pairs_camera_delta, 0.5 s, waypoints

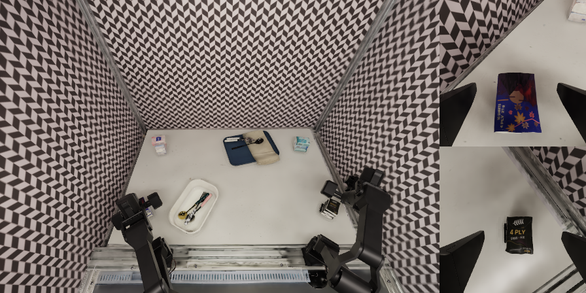R 509 223 751, 25 31 92, 81 45 -37, 86. L -359 254 791, -43 -8 90, 83 -44 35, 86. Camera 878, -1 -63 -78

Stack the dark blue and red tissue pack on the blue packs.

R: position x=+0 y=+0 z=+0 rotation rx=+0.1 ry=+0.0 rz=+0.0 grip=-1 | L: position x=+0 y=-20 z=-25 rotation rx=+0.0 ry=+0.0 rz=+0.0
